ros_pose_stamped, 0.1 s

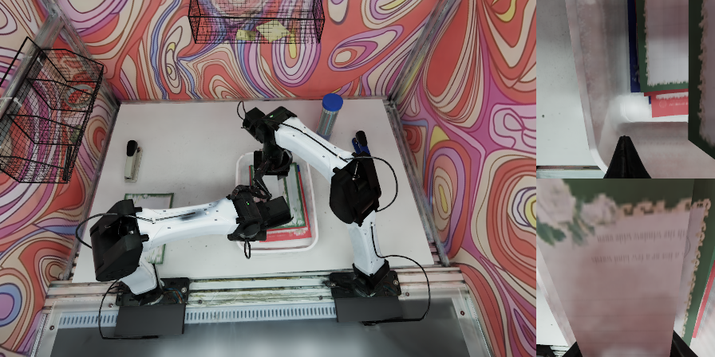R 307 -36 127, -5 7 -100, -1 -100 -7, 51. L 147 33 96, 24 6 -97, -4 -100 -8, 0. Camera -128 -10 900, 49 -3 -87, -3 -100 1
right_pose: {position: {x: 0.3074, y: -0.0359, z: 0.1271}, orientation: {x: -0.999, y: 0.004, z: 0.027, w: 0.035}}
right_gripper: {position: 0.0506}
left_pose: {position: {x: 0.1470, y: 0.0334, z: 0.0964}, orientation: {x: -0.992, y: 0.026, z: -0.119, w: 0.036}}
left_gripper: {position: 0.0000}

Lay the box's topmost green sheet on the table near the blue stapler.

right_pose: {position: {x: 0.3048, y: -0.0479, z: 0.1760}, orientation: {x: -0.998, y: -0.010, z: 0.005, w: 0.057}}
right_gripper: {position: 0.0445}
left_pose: {position: {x: 0.1546, y: 0.0255, z: 0.1200}, orientation: {x: -0.988, y: 0.013, z: -0.153, w: 0.005}}
